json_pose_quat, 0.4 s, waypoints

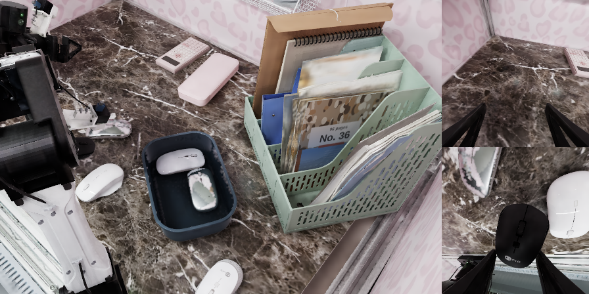R 147 28 79, 2 22 -98, -32 -92 -21, 58. L 389 354 76, 86 17 -48, 23 -97 7, 89. Camera -39 -567 691, 51 41 -75, 64 -77 1
{"right": {"position": [0.147, 0.028, 0.079], "rotation": [0.110, -0.980, 0.163, 0.007], "gripper": 0.058}, "left": {"position": [0.389, 0.354, 0.076], "rotation": [0.032, -0.853, -0.118, -0.507], "gripper": 0.089}}

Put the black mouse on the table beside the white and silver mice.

{"right": {"position": [0.147, 0.049, 0.054], "rotation": [0.116, -0.979, 0.168, -0.004], "gripper": 0.047}, "left": {"rotation": [0.032, -0.853, -0.118, -0.508]}}
